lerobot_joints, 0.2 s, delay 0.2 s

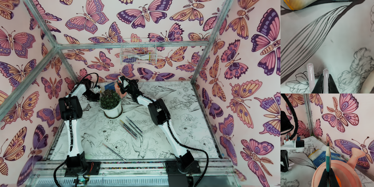R joints 33 152 120 26 -18 -3, 586 124 148, 63 77 -10, 77 -64 0, 6. L joints 7 144 123 -63 18 18, 510 314 15, 13 -29 -95, -22 -94 26, 8. Camera -119 -64 864, 64 1 -77, -1 -100 -2
{"right_j1.pos": 32.6, "right_j2.pos": 151.6, "right_j3.pos": 120.2, "right_j4.pos": 25.6, "right_j5.pos": -18.1, "right_j6.pos": -2.8, "right_grip.pos": 7, "left_j1.pos": 6.8, "left_j2.pos": 144.0, "left_j3.pos": 123.1, "left_j4.pos": -63.3, "left_j5.pos": 17.5, "left_j6.pos": 17.9, "left_grip.pos": 9}

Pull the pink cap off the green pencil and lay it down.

{"right_j1.pos": 32.6, "right_j2.pos": 151.6, "right_j3.pos": 120.3, "right_j4.pos": 25.6, "right_j5.pos": -18.1, "right_j6.pos": -2.8, "right_grip.pos": 21, "left_j1.pos": 6.9, "left_j2.pos": 143.3, "left_j3.pos": 122.0, "left_j4.pos": -62.4, "left_j5.pos": 17.7, "left_j6.pos": 18.0, "left_grip.pos": 24}
